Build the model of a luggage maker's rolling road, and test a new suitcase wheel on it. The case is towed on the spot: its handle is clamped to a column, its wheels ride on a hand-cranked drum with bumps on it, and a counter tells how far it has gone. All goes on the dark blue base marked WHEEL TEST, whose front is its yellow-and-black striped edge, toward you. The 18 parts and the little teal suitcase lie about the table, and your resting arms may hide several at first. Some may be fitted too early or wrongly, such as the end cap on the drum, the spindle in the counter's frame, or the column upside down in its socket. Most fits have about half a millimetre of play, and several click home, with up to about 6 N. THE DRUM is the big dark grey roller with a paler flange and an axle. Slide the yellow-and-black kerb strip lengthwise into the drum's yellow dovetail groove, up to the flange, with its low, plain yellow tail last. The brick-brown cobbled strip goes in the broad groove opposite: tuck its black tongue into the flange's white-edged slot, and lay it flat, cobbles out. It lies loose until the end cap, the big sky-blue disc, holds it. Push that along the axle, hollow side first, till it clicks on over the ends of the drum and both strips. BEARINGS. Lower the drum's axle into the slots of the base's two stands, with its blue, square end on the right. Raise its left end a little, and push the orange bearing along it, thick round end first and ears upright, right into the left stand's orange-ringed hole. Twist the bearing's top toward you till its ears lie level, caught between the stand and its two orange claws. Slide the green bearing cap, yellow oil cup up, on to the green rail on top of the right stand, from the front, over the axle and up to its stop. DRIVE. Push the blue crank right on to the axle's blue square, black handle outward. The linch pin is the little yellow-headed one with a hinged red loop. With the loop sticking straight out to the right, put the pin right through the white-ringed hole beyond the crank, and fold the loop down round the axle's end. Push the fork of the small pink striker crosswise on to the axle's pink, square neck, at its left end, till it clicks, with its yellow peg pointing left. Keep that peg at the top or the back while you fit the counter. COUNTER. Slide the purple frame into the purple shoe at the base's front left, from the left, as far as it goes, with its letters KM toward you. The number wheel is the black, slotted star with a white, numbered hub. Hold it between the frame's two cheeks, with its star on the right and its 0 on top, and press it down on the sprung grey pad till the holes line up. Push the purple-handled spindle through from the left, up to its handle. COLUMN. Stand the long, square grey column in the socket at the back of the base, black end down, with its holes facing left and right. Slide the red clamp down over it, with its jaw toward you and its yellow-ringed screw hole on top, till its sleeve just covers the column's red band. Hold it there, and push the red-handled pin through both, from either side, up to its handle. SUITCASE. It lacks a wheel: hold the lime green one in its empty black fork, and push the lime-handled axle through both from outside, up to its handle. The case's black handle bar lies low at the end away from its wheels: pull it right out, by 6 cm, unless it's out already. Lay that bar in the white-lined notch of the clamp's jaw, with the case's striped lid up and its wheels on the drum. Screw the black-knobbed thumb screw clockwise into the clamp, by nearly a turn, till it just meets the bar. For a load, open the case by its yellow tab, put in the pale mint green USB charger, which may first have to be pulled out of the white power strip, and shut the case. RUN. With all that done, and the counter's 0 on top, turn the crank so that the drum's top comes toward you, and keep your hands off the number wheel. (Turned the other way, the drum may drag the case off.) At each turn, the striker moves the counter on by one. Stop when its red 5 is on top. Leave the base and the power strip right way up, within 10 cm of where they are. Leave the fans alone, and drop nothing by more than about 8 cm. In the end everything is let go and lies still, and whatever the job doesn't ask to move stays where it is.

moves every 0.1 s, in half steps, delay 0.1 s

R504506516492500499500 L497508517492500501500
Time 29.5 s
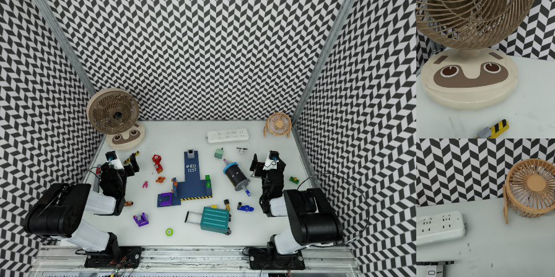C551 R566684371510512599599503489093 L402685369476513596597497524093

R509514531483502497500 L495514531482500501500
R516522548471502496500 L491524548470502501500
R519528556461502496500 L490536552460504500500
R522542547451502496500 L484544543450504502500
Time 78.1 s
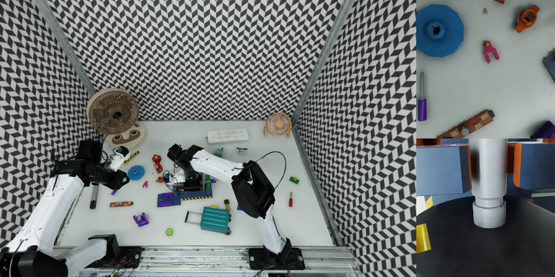C551 R482704345494599510488489599072 L416677337517591538591501458044

R502514502499502494490
R503510504
R503510504
R501510504
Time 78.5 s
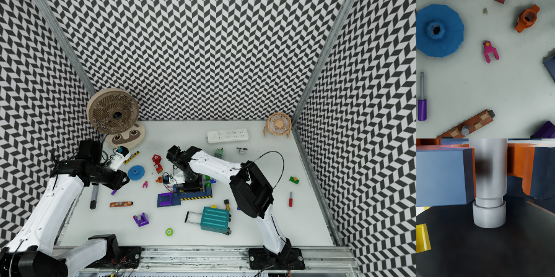C551 R482705345496599511487488599072 L416677337517591538591501458044

R503510504
R503510504
R502510502
R502510502
R502510502
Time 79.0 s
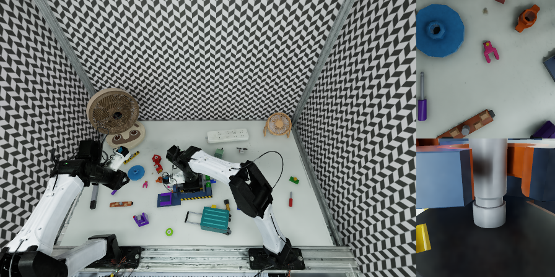C551 R482705345497599511488489599072 L416677337517591538591501458044

R502508500
R502508500
R502508498
R502502498500498500490
R500498498
R500498498500498500521 L509504495503508506540
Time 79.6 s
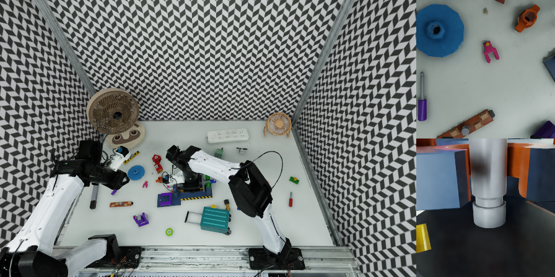C551 R482705345497599511488489599072 L416677337517591538591501458044

R502498498500498500521 L521506491508514511540
R500476498502498502516 L534510485513524520529
R499450496 L536508484516530526510
R504420497503500506500 L535510491518530527505
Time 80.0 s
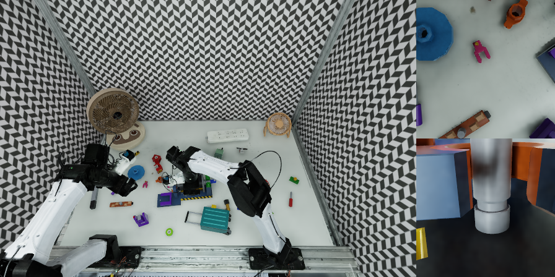C551 R482706345498600510488490599092 L421679335516591539586507450090

R508394497503500506500 L530510497518526527500
R511394494503502506500 L519508503516520524500
R535396501503510508500 L517504507516518522500
R556398507502518510500 L520502511517518520500
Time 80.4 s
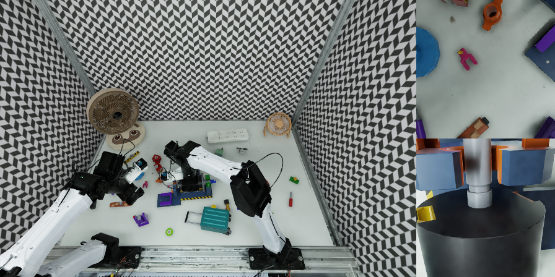C551 R481698345498599510488490599092 L427681332511590543575520437092

R567396514502522514500 L526504508517520520500
R576398519503528518500 L528504510519520519500
R575404517503528518500 L530502513521520519500
R576414508503528518500 L531500517521520519500
